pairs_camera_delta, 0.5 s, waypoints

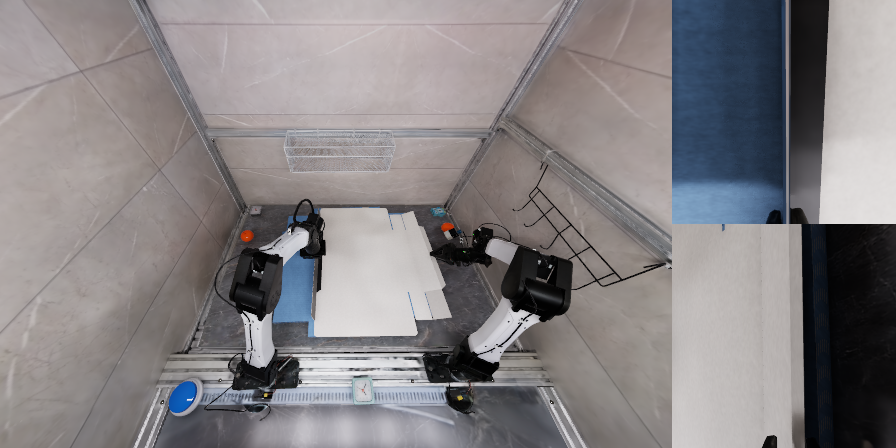R 424 132 852, -65 11 75, 71 47 53, 16. L -84 137 862, 10 47 87, 99 -8 -7, 3. Camera 799, 0 -64 -77

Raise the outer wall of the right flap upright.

R: position x=-5 y=-6 z=-9 rotation rx=+0.3 ry=-0.4 rz=+0.4 grip=-1 | L: rotation rx=-0.2 ry=+0.5 rz=+0.6 grip=-3
